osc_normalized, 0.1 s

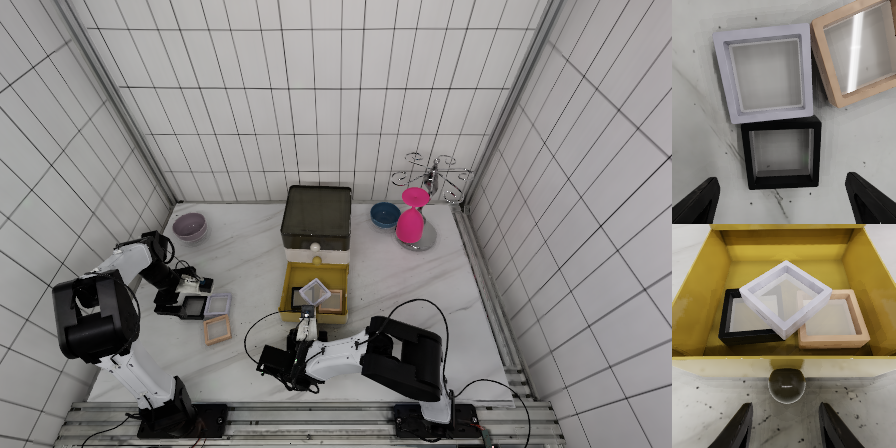R 212 8 48, 80 -4 -60, -5 -100 -1, 50. L 298 371 61, -1 -17 -99, -100 3 0, 91. Camera -127 -62 902, 65 0 -76, 0 -100 0

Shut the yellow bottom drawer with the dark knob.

[0.074, -0.006, -0.004, -0.004, -0.024, -0.006, -0.09, 0.000, 0.000, 0.000, 0.000, 0.000, 0.000, -1.00]
